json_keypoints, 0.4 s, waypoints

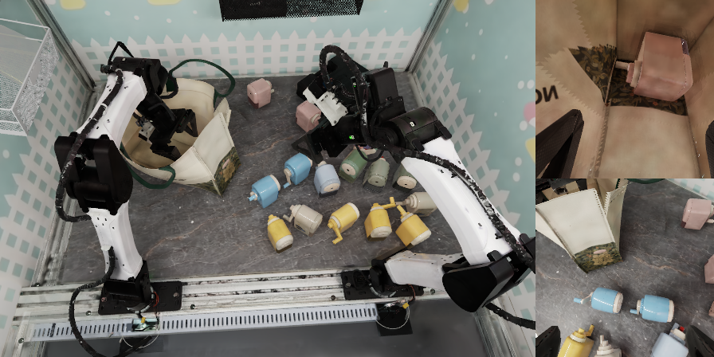R 273 -121 292, 46 60 -66, 71 -69 -13, 94. L 352 183 150, -15 -37 -92, 93 -36 -1, 84. Camera -158 1 873, 49 -3 -87, -6 -100 0
{"right": {"points": [218.2, -193.3, 370.6, 232.3, -82.2, 299.2, 313.3, -160.6, 283.9]}, "left": {"points": [370.6, 226.7, 260.0, 400.5, 163.9, 149.3, 303.5, 201.9, 150.5]}}

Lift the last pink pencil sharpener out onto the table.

{"right": {"points": [218.0, -193.2, 370.6, 231.9, -81.8, 299.2, 313.5, -160.8, 283.9]}, "left": {"points": [406.5, 215.1, 201.2, 425.9, 125.4, 104.9, 319.6, 168.1, 112.1]}}
